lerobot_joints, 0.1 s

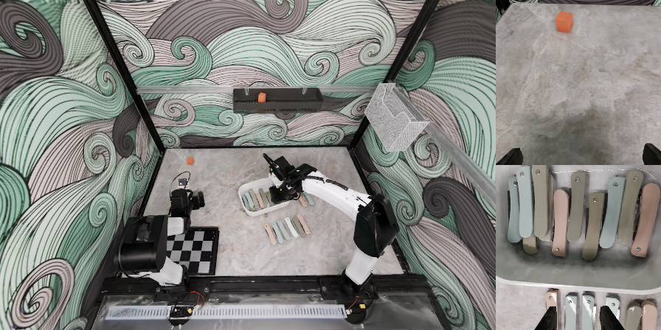R joints 36 103 83 -54 -2 18, 317 -63 124, 21 20 -96, 33 -93 -13, 34. L joints 4 89 24 34 -3 -3, 379 332 63, 85 9 -52, 11 -99 1, 93. Camera -125 58 876, 64 0 -76, -1 -100 -1
{"right_j1.pos": 36.2, "right_j2.pos": 102.6, "right_j3.pos": 83.5, "right_j4.pos": -54.3, "right_j5.pos": -2.3, "right_j6.pos": 18.2, "right_grip.pos": 37, "left_j1.pos": 3.7, "left_j2.pos": 89.3, "left_j3.pos": 24.0, "left_j4.pos": 33.7, "left_j5.pos": -2.7, "left_j6.pos": -2.7, "left_grip.pos": 100}

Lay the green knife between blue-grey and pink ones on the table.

{"right_j1.pos": 38.0, "right_j2.pos": 108.4, "right_j3.pos": 90.8, "right_j4.pos": -55.3, "right_j5.pos": -5.2, "right_j6.pos": 20.6, "right_grip.pos": 35, "left_j1.pos": 3.7, "left_j2.pos": 89.3, "left_j3.pos": 24.0, "left_j4.pos": 33.7, "left_j5.pos": -2.7, "left_j6.pos": -2.7, "left_grip.pos": 100}
